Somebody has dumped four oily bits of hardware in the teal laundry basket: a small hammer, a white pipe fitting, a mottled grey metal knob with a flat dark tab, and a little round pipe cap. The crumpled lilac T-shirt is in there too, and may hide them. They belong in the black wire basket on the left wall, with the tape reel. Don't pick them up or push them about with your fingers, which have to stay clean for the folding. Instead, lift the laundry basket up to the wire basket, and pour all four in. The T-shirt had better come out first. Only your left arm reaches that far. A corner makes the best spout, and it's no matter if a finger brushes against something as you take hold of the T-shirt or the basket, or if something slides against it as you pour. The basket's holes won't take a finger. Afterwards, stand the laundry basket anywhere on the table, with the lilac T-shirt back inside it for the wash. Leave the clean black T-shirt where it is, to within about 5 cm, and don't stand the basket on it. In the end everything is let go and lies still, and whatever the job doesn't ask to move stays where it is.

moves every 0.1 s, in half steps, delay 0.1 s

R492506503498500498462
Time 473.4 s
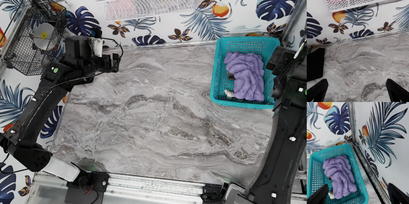C561 R577628339542555572585504448093 L424636375513563577595513473093

R485512508496498499462
R468530514489498495480
R452542522483496494500
R445554525479496491500
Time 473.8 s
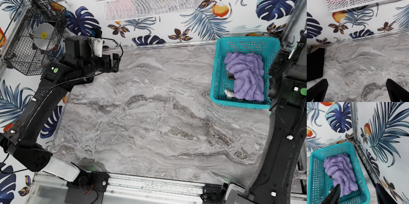C561 R573631340541557571586502450056 L424636375513563577595513473093

R447556525476498489500
R450558522476500489500
R452558522476502489500
R452558522476504487500
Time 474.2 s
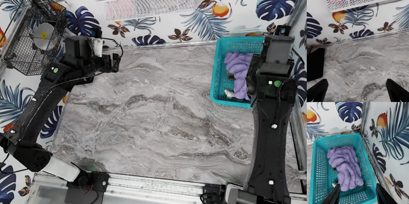C561 R562640346538563567590493456056 L424636375513563577595513473093

R452558520476504487500
R469544512481506490500
R471544510481506490500
R468542514481504490500
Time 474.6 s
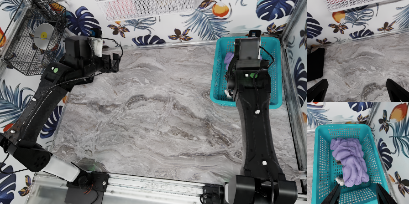C561 R552649350539569561590483461056 L424636375513563577595513473093

R456546520480502488500
R462530519487502490500
R464524519487504490500
R464522521487504490500
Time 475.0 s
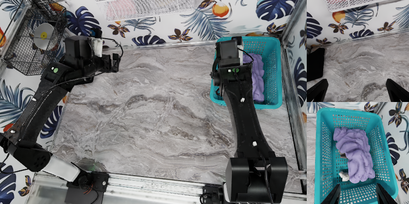C561 R544659353540575553591475466056 L424636375513563577595513473093

R455530528484502488500
R464528519487502490500
R464530517485502490500
R466526516484504488500
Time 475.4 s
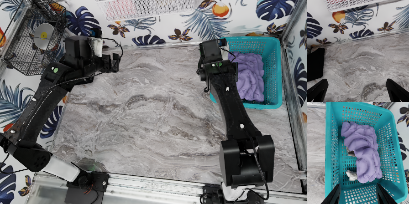C561 R535665357541578548591469472056 L424636375513563577595513473093

R460526521486502488500
R466526514487502490500
R475522507487504490500
R485512508491504491500
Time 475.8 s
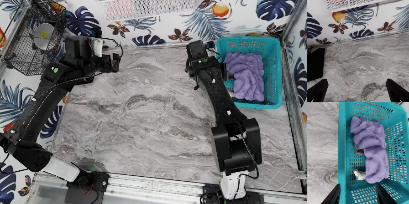C561 R528671361543580542590464477056 L424636375513563577595513473093

R487508508493504491500
R486510504493502491500
R490508503493504491500
R494504503495504493500
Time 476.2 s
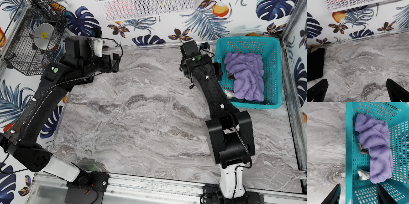C561 R524674362544581539590461479056 L424636375513563577595513473093

R495502505495504493500
R496502502495504493500
R493502505495502493500
R494504501495502493500
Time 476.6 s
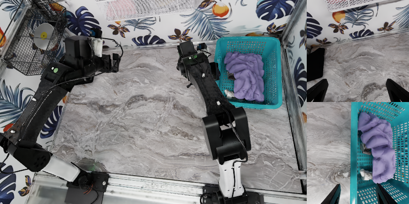C561 R522676364545581537589460480056 L424636375513563577595513473093

R498500500497502492500
R504496498499504494500
R506494499499504494500
R506492499501504494500
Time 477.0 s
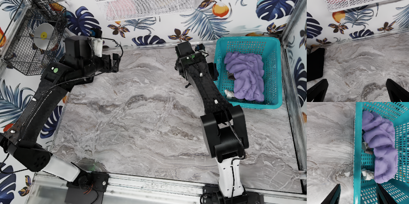C561 R521677364545582536589459481056 L424636375513563577595513473093

R506492499501504494500
R504494500499504494500
hold
hold
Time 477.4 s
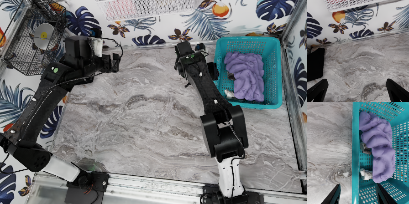C561 R522676364547581536588457480056 L424636375513563577595513473093

R502502498
hold
hold
hold
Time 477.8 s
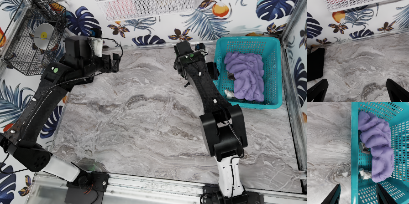C561 R522676364548580535588456479056 L424636375513563577595513473093

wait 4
R504506503
R507514507498500502500
R518532516494502503500
R525548525490504503500
R532558530489504505500
R532556528489504507500
R523542521491500507500
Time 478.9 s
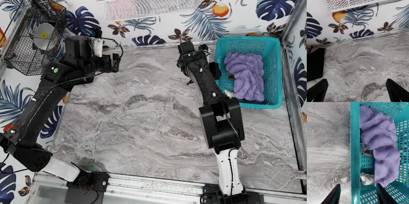C561 R526684367550582529587455478056 L424636375513563577595513473093

R514532518493500507500
R510526517495498507500
R510524513495498505500
R511524509493498505500
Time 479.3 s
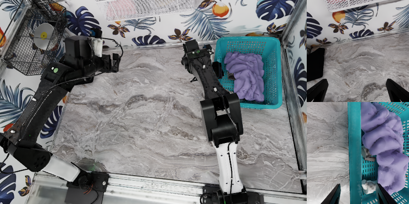C561 R529689370549583526587456478056 L424636375513563577595513473093

R509522509493498505500
R507518505495498505500
R506518503495498505500
R508518501493498505500
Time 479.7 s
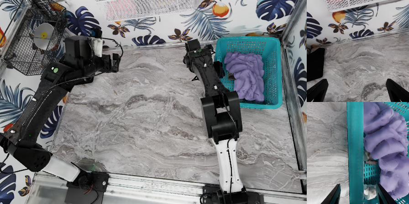C561 R530691372549584524587456478056 L424636375513563577595513473093

R508520503493498505500
R506518501493498505460
R504512498495498505460
R502508498495496505464
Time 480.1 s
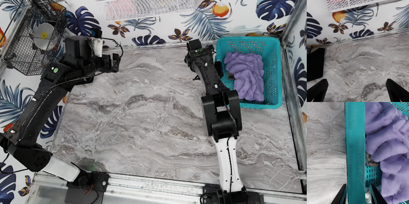C561 R531693373549584523587456478027 L424636375513563577595513473093

R502506498497496504484
R504504498496496502490
R503504496496496500490
R503504496496496500490
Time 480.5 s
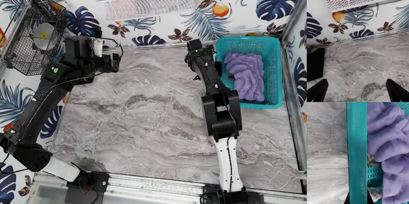C561 R531694373547585523588457478012 L424636375513563577595513473093

R503504496
R503504496
R501504496
R501504496
R501504494
R501504494
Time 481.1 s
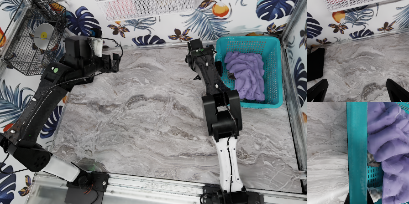C561 R531694373547585523588457478011 L424636375513563577595513473093

R499504494
R499504494
R499504494
R499504494
R497500490
R493494489498496500490
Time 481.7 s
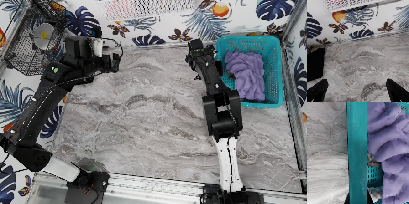C561 R531694373547585523588457479011 L424636375513563577595513473093

R481484474498490500490
R469476462498486500490
R453470445498478500490
R437464435498474500490
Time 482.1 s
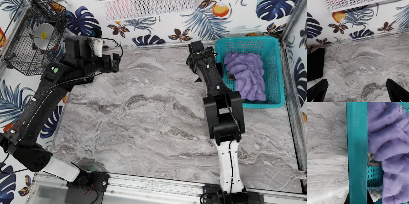C561 R531694370545586525589457483011 L424636375513563577595513473093

R439462447500476500490
R433460450504472500490
R434458452508470499490
R435456450510470499490
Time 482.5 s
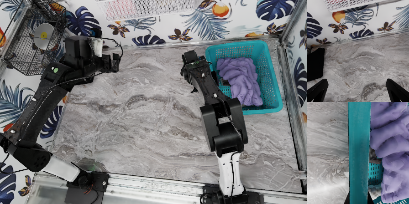C561 R523694359541587526591458498012 L424636375513563577595513473093

R431456450512470500490
R430454454514468500490
R432454458514470502490
R430456458514468502490
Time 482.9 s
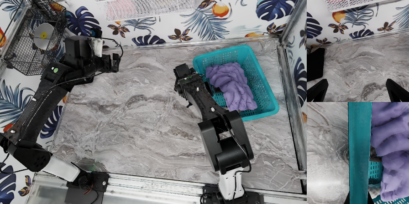C561 R514693346537588531590458514011 L424636375513563577595513473093

R428458459517468504490
R431460462517470504490
R429460461517470506490
R427462461517470506490
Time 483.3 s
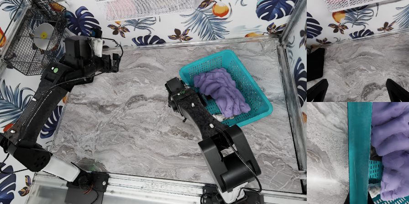C561 R505693335531588535585458530011 L424636375513563577595513473093

R429462463517472508490
R429466465517474508490
R434470472517478508490
R441472479517482510490
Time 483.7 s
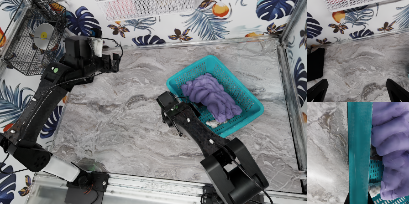C561 R497694325525588540579458544011 L424636375513563577595513473093

R450474488517486510490
R457478493515490510490
R459482497515494510490
R462484499515496510490
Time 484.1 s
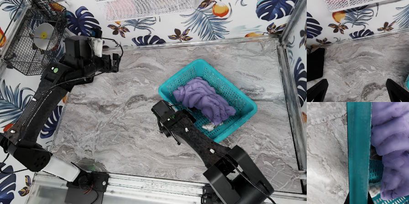C561 R492694320521588543574457552011 L424636375513563577595513473093

R464486501516498512490
R466488500514498512490
R468490502512500513490
R468494500509500511490
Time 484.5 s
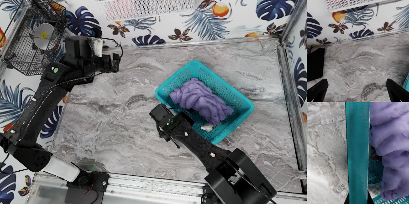C561 R490694319519587545572456554011 L424636375513563577595513473093

R468496498509500511490
R468498498509500511490
R470498500508502513490
R472496501508504513490
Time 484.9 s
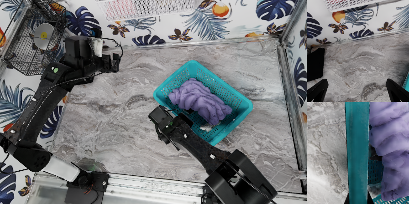C561 R489694318518586547570455555011 L424636375513563577595513473093

R474496503506504513490
R474496503506504513490
R472496503506504515490
R472496503506504513490
R472496503506504513490
R474496503506504513490
R472496501506504513540
R472494501506504513540
